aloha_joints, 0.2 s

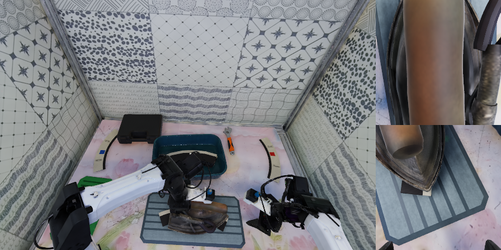R joints -9 57 42 -63 -36 -73, 186 -228 120, 22 57 -79, 93 -37 -1, 79. L joints -51 98 82 -63 10 42, 202 14 128, -5 -26 -97, -100 6 4, 33. Camera -55 14 820, 69 1 -72, 4 -100 2
[-0.888, 1.712, 1.426, -1.102, 0.166, 0.724, 0.35, -0.151, 1.003, 0.725, -1.100, -0.636, -1.274, 0.84]

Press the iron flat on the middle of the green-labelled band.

[-0.888, 1.720, 1.356, -1.079, 0.107, 0.714, 0.00, -0.151, 1.003, 0.725, -1.100, -0.636, -1.274, 0.84]
